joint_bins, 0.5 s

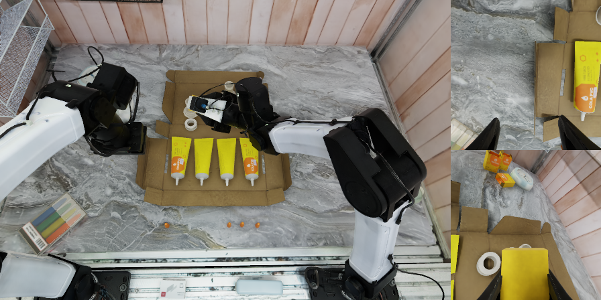R joints 33 119 67 28 -21 -46, 437 45 97, 53 76 -39, 79 -27 55, 42. L joints -18 90 69 -58 -5 -18, 302 218 114, 20 2 -98, 0 -100 -2, 63. Camera -5 8 702, 45 -3 -89, -2 -100 3

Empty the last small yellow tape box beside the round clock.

138 138 136 132 125 99 112 138 125 129 125 130 139 172
